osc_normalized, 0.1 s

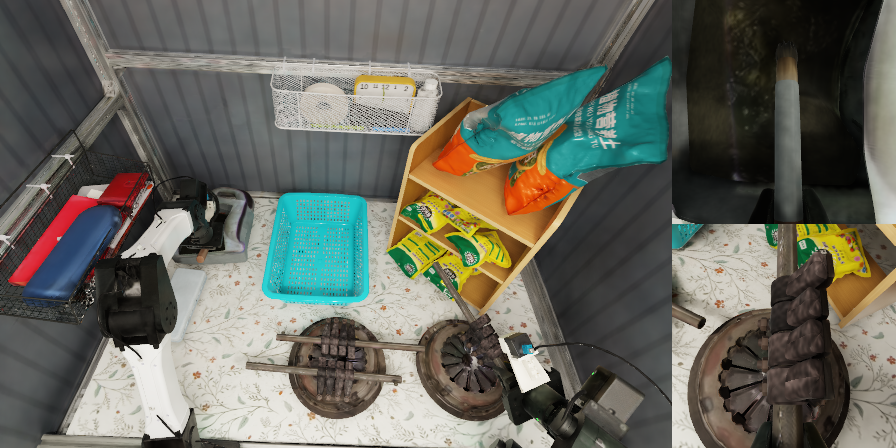R 166 -308 179, 70 20 -68, 39 -91 13, 16. L 492 391 79, 34 15 -93, 9 -99 -12, 14. Camera -47 17 871, 62 2 -78, 6 -100 2

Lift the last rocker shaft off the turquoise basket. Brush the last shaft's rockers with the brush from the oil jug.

[0.001, 0.002, 0.001, -0.004, -0.004, 0.006, 1.00, 0.000, 0.000, 0.000, 0.000, 0.000, 0.000, 1.00]
